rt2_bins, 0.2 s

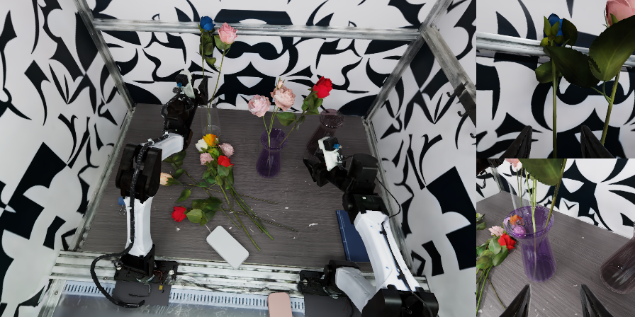R 335 -218 237, 77 52 -38, 56 -83 1, 46. L 619 183 298, 93 -22 30, -26 -96 10, 46. Camera -121 -2 928, 54 3 -84, 6 -100 1

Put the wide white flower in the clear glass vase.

0 128 128 128 128 128 128 126 111 132 128 128 129 128 126
